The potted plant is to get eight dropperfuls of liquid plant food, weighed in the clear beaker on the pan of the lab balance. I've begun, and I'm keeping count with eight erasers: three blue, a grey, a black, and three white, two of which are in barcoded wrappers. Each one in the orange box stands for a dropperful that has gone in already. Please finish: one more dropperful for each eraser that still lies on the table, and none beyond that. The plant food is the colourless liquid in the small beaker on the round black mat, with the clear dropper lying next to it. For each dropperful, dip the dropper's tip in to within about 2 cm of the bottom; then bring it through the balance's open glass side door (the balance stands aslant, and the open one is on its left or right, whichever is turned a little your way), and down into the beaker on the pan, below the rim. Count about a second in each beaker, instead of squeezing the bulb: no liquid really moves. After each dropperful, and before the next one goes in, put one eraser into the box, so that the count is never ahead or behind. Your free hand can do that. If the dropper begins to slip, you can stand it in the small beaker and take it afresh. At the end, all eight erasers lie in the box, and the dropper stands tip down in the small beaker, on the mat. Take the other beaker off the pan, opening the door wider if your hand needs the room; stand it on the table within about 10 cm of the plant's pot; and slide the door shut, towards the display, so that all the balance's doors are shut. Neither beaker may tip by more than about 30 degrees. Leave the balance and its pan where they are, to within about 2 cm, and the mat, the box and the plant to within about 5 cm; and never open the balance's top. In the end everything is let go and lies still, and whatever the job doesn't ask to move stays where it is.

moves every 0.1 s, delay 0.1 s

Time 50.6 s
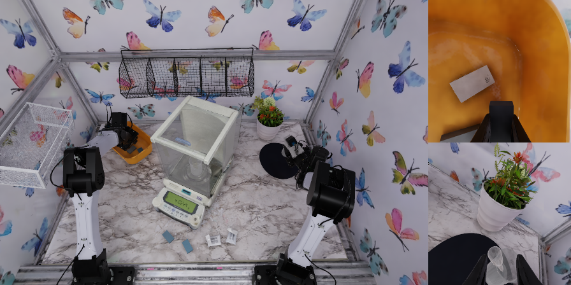C551 R581694405475523594584457533035 L398715429493581558556455570023

R499496504504504498500
R502495504503504499500
R502496503502503500500
R501498502
hold
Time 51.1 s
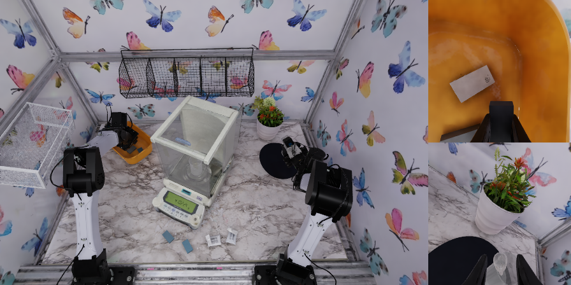C551 R580693406477520595583453529035 L398715429493581558556455570023

hold
hold
hold
hold
hold
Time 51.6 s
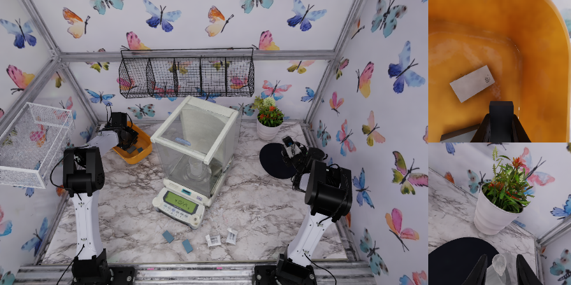C551 R580693406479519596584454528035 L398715429493581558556455570023

hold
R499501500500500500491 L500500500500499500531
R498501499500500500491 L500500500500499500531
R498501500500500500482 L500500500500500500521
R499501500500500500482
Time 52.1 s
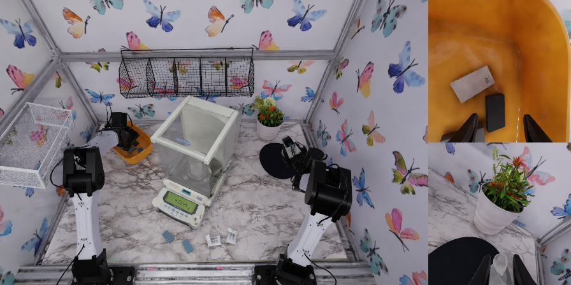C551 R580694406479520596584454528025 L398715429492581558556455570053

R500499500500500500485 L500494499
R500499500500500500490 L501489498499500500500
R500500500499500500491 L501476497
R500500500499500500495 L500466497
R500500500499500500495 L502464493
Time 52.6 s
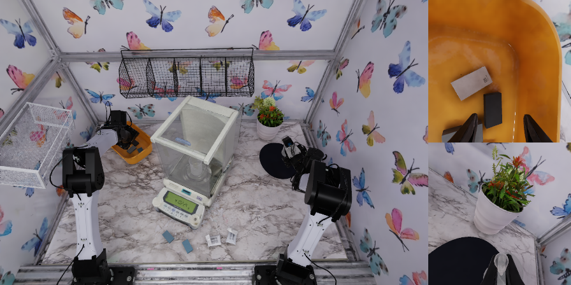C551 R580694406480519596584453527011 L398711429492581558556456570053

R500500500499500500495 L504469489498500500500
L510479475494500500500
L514486464491500500500
L522491449488501500500
L528494438486502501500
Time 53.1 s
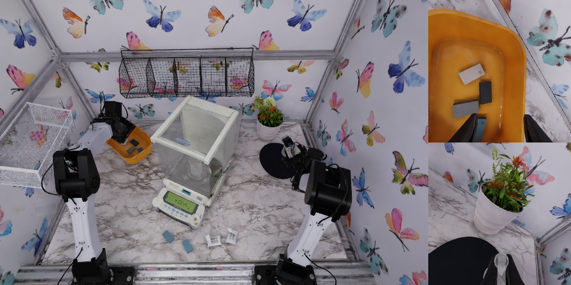C551 R580694406480519596584453527011 L399696424492581558556456570053

L528497432485503501500
L526498430485502502500
R499497499 L523501428485502502500
R498493498 L522503427485502502500
R497489497 L522507426485502501500
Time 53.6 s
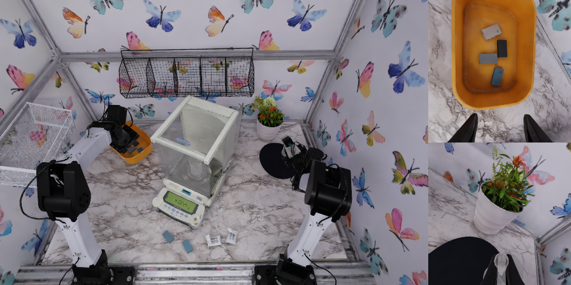C551 R580694406480520596584454527011 L411688400493587548561465571053

R497486497 L521509426485501500500
R496484497 L521514426485501499500
R497481498 L522518426486501499500
R497478498503500499490 L523523427486501498500
R498476498504500499490 L525526428486500497500
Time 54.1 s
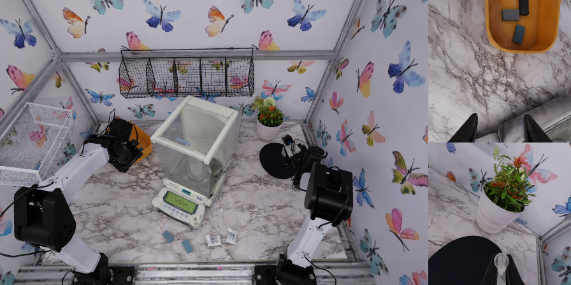C551 R579692405479524595585456529011 L421686374496592539564472572053

R498475498505500499490 L526529430486500496500
R498475499505500499490 L528532431485500495500
R497474498504500499490 L529533431483501496500
R497471497504500499490 L531532431482501497500
R495461496504500499490 L531531431481502499500
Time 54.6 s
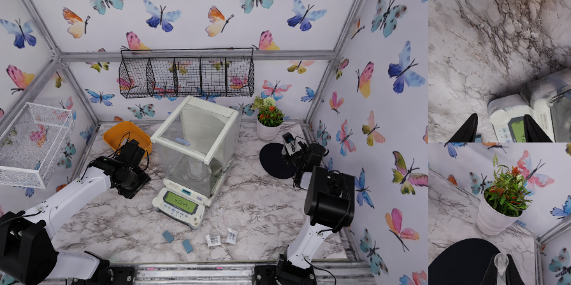C551 R578687404479524595585456530011 L433692349502596529567477571053

R494454496505500499490 L530531429480502501500
R490442492509497499490 L528532430480501505500
R487434488514494499490 L527534431481500508500
R477433476517490506490 L527537441484497509500
R467435465519486513490 L526542450487493510500
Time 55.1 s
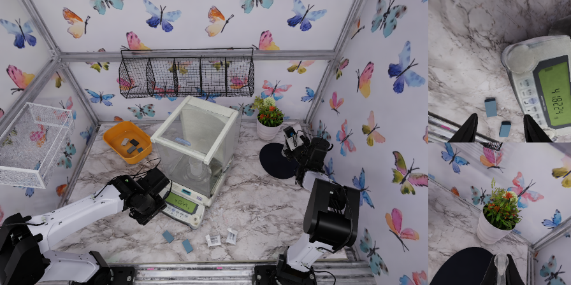C551 R574672400477519595584454529011 L450699326504599515574487566053

R457448453516483523490 L519544464490491509500
R452455448514481529490 L514543475494491507500
R451459447510479533490 L504542486496492506500
R451459447509479534490 L497543491497494506500
R454460447506478533490 L491539492497496506500
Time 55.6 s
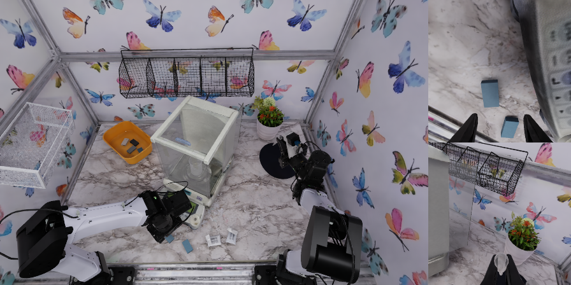C551 R559659383459500591589478540011 L460712316500600508572494570053

R455462447504478532490 L489534492497497506500
R460466452503479528490 L489524493497498506500
R464471456502481525490 L489518493497499506500
R469477463502483521490 L488515492496499507500
R472480466502485519490 L486515490496500508500
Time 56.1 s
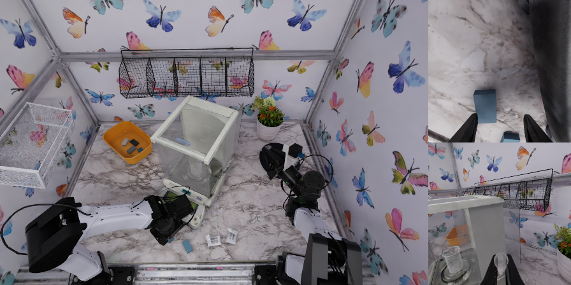C551 R543651366441483579578511561011 L461718317501600509570493571053

R472483472503487516490 L485515490495500508500
R471484474504489515490 L484515490495500508500
R472487482505493512490 L486512491496499507500
R474490489507497510490 L490507493497499505500
R475494499508501507490 L494503496498500503500
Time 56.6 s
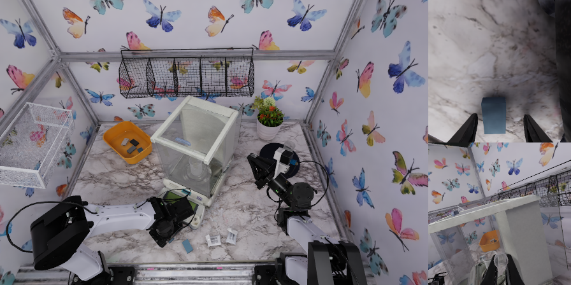C551 R529650357431474568562527573011 L459721315496600507570498571053

R475499506507503505490 L496501497
R478499508508505504490 L497501498
R481494509510507502490 L498500498
R485487509511507502490
R487481509511506502490
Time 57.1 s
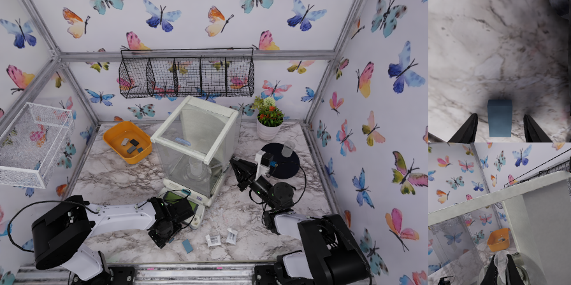C551 R515656358429475566558532575011 L457721315494600505570500572053

R495478507511506502490
R501481505510505502490
R505484502509505502490
R505485501509504502490
R504484500509503502490
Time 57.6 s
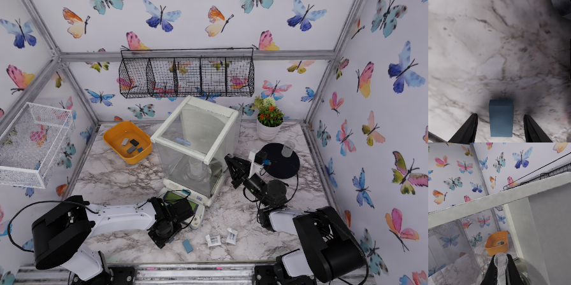C551 R512655360431473567560531574011 L457721314494600505570501572053

R503485500509503502490
R503486499508502501490
R502488498506501501490
R501492498504500501490
R501496499
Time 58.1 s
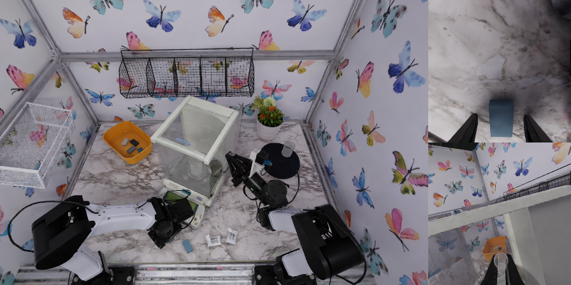C551 R513652361433468567562526574011 L457721314494600505570501572053

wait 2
R500502501
R500502501
R500502501
R500502501
R500503501
R499502500
R499503500
R499503500
R499502500
R499502500
hold
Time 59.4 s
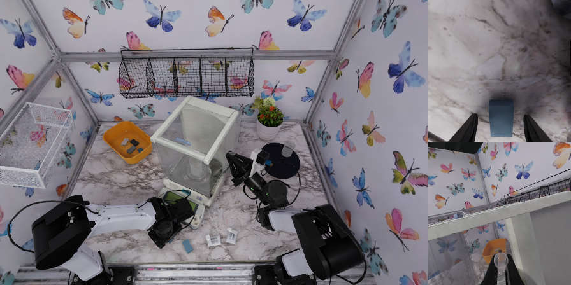C551 R513651360433466566561525575011 L457721314494600505570501572053

hold
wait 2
R492501505499501500490 L501503500500498499491
R484501509 L502507500501496499491
R477503513498502499490 L502506500501496499482
R475505515498503498490 L501506500500496499482
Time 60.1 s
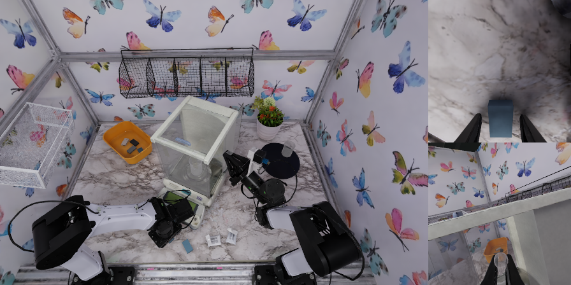C551 R509651362432467566560526575011 L458722314494600505570500572042

R478512515498504495490 L500504500500497500482
R480518515497505492490 L500504500500497500482
R484521512497505490490 L499495499500497500484
R486520510497504490490 L497487499500497501484
R492513507498503492490 L498476499500498501491
